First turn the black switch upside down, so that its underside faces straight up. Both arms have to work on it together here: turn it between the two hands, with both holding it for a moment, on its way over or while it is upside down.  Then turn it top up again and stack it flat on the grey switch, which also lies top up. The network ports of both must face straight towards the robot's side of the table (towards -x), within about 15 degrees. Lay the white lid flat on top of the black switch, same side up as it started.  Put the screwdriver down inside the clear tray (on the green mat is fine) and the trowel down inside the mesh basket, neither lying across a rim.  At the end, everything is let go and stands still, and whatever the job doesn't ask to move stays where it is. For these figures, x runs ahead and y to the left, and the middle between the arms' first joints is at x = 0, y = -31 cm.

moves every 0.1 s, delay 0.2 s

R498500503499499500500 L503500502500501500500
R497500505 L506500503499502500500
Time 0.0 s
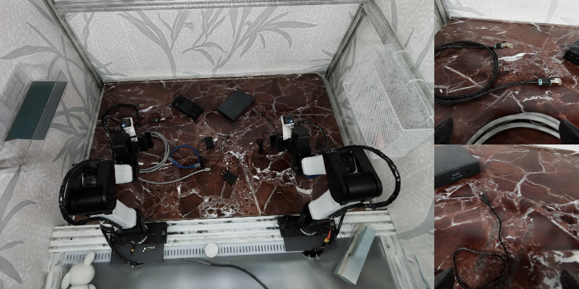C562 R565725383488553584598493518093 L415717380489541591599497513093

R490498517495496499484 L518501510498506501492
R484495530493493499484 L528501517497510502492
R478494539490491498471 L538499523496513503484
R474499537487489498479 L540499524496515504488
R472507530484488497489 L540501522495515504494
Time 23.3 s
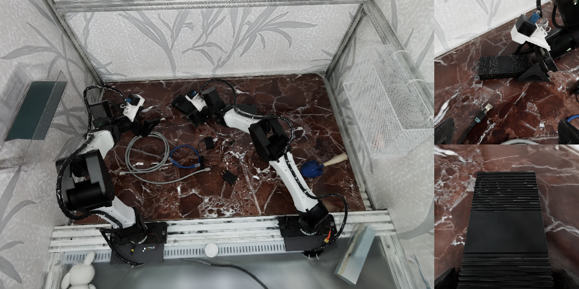C562 R469735417437561547560500580091 L432699389561544566574498433091

R498495501
R499495502
R500496502
R500496502
R500497502
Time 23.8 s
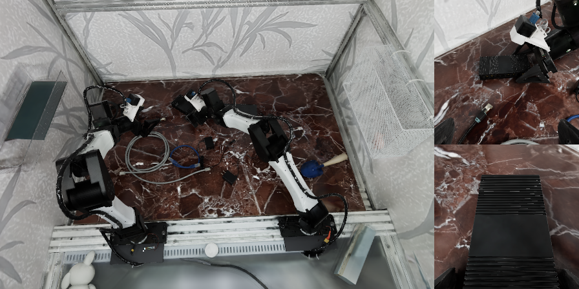C562 R468734417436560547559500581091 L432699389561544566574498433091

R501498501
R501498501
hold
hold
R501500500500500500460
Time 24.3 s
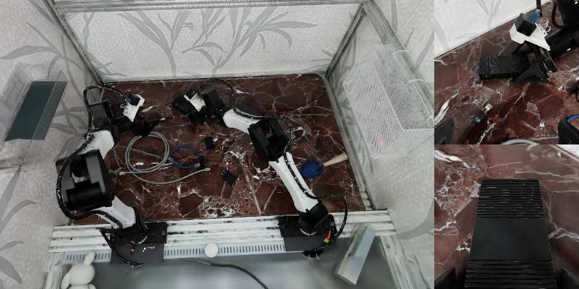C562 R468734417435560547559500581091 L432699389561544566574498433091

R501500500500500500460
R501500500500500500460
R501500500500500500460
R501500500500500500460
R501500500500500500460
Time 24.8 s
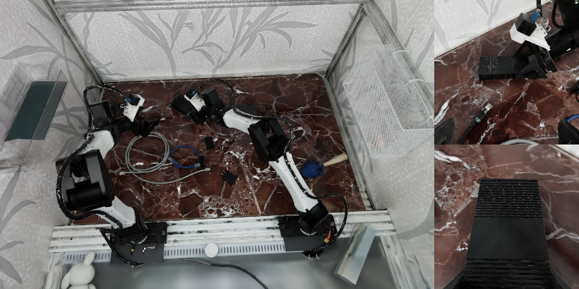C562 R468734417435560547559500581067 L432699389561544566574498433091

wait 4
R500498499 L500499500
R500496499 L501499500501500501500
R501487497 L502496501505501503500
R501479495501500500490 L502493501508502506500
R503468490505499499490 L504487502512503509500
R504456486509498499490 L506481503516504512500
R504446483517497500490 L507476504520505514500
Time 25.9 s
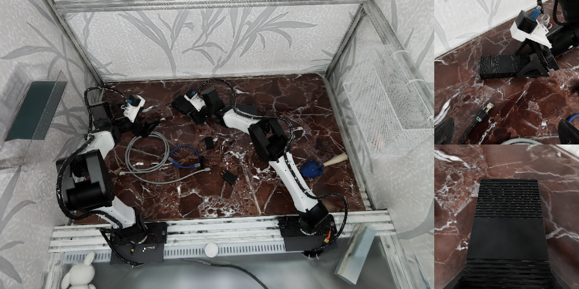C562 R469733416435560547559500581067 L433700389560544567573503432091

R502438483526496501490 L506472504522505515500
R500433484532495502490 L505471505523505516500
R499429487536495503490 L505472505522505516500
R499426489538495503490 L505472504522505516500
R501426489539495503490 L505473504522505515500
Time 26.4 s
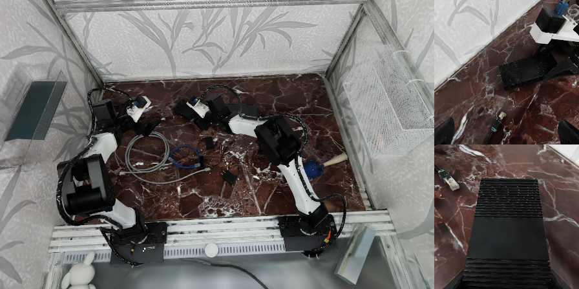C562 R473726405434555551553485584067 L435695390557541571566529430091

R502426490539495503490 L505472504523505515500
R503426491539496503490 L506472504523505515500
R504426495539496503490 L506471504523505516500
R506426497539497503490 L506470503523505516500
R507426500539497502490 L506469503523505516500
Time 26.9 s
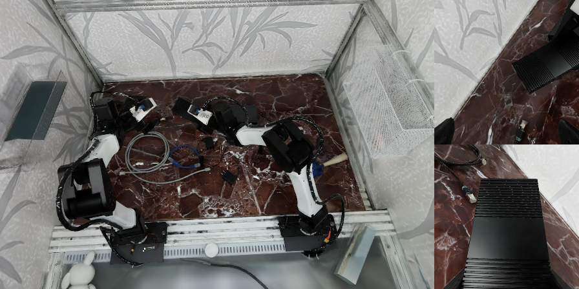C562 R476713398429536560544456578067 L437690391556536575553554435091

R509427500539498502490 L506470503523505515500
R510428501538498501490 L506470503523505515500
R511429499538497501490 L506470503523505515500
R513430499537497501490 L506470502523505515500
R514430498537497501490 L506469502523505515500
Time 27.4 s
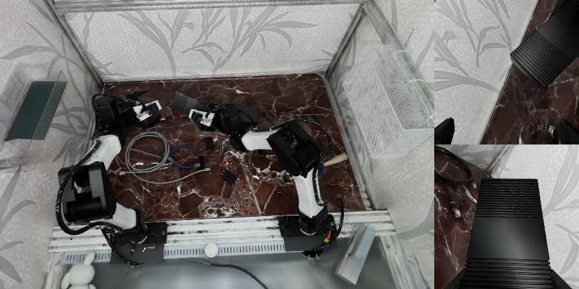C562 R478700396425515564537429560067 L439685393555530578536576446091

R514430497537498500490 L507468502524505515500
R513430495537498500490 L508467501524505515500
R513430494537498499490 L511464500526504513500
R514431494537499499490 L513461499528504512500
R515433494536500498490 L515459497530504511500
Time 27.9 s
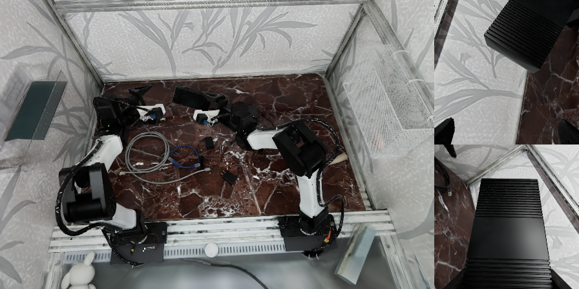C562 R482685397421495562531411533067 L442679394556523580517591462091

R515434494536500498490 L517457497531504510500
R515433494536500498490 L518455496532504509500
R515432494536500499490 L518454495532504508500
R515428495537501499490 L518454495532504508500
R515425494538501500490 L518456495532504508500
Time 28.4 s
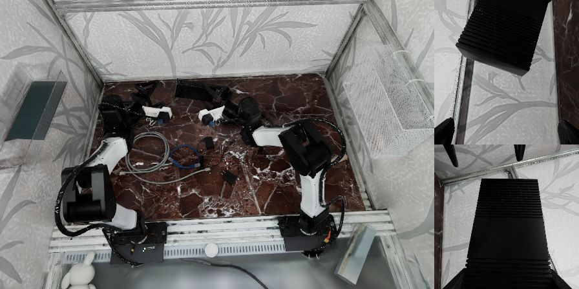C562 R486674397418481554524403503067 L449670394560506580502600491091

R515425494538502500490 L518459496532504507500
R516426493538502500490 L518462498531504507500
R516429493537503500490 L519463499530504506500
R516431493537504499490 L520459499531505505500
R516434494536505499490 L520453499533505505500
